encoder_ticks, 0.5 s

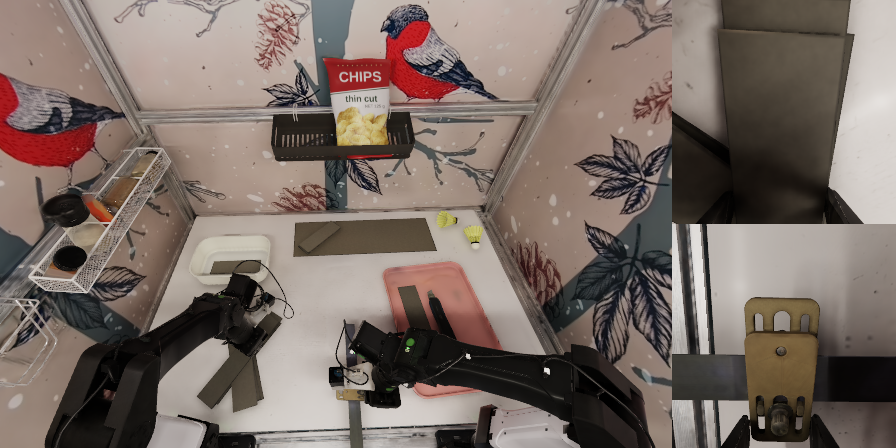R joints 61 80 47 -44 -11 -28, 106 -54 60, -6 29 -96, 100 0 -6, 33. L joints -13 85 43 -42 1 19, 241 248 22, 10 -3 -99, -53 -85 -3, 50. Camera -62 18 811, 68 -1 -73, -2 -100 -1
2747,2956,2583,1549,1927,1730,33,1905,3009,2542,1565,2062,2268,50

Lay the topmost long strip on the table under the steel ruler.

2747,2956,2583,1549,1927,1730,18,1727,3129,2794,1426,2043,1944,39
